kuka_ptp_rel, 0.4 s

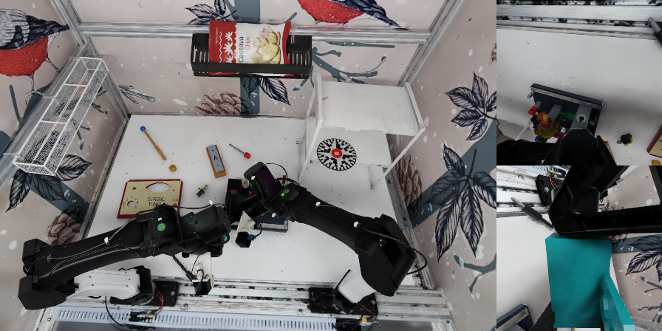R joints 48 91 63 -22 -46 -107, 175 67 178, -25 81 -52, 26 58 77, 36. L joints -69 68 68 -70 -3 109, 99 78 198, 17 -28 -94, -3 96 -29, 27. Camera -108 -19 932, 54 2 -84, 4 -100 0

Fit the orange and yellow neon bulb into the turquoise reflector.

R: PTP_REL {A1 -0.07, A2 -0.08, A3 -0.24, A4 0.38, A5 -0.03, A6 0.61}
R: GRIP(0.0)
L: PTP_REL {A1 0.21, A2 -0.39, A3 0.33, A4 0.69, A5 0.53, A6 0.04}
L: GRIP(0.0)
